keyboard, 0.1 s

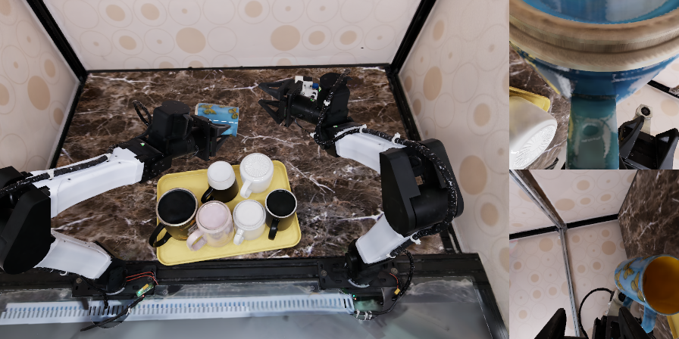R 19 585 563, -85 10 51, 0 98 -19, 47. L -82 648 494, 64 47 61, 11 -84 53, 18. Camera 821, -1 86 51, 100 1 0

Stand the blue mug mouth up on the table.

R> f1 x1 L> d1 r6 w2 i1 l1 x18
